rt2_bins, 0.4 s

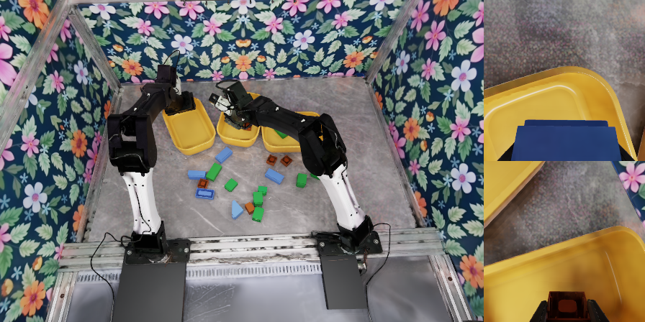R 489 53 90, 59 27 -76, 75 -52 40, 30. L 536 239 87, 48 -18 -86, 5 -97 23, 63. Camera -156 36 896, 48 -1 -88, -4 -100 -1

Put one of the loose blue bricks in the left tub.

0 127 129 113 120 127 149 255 128 130 113 125 132 148 194
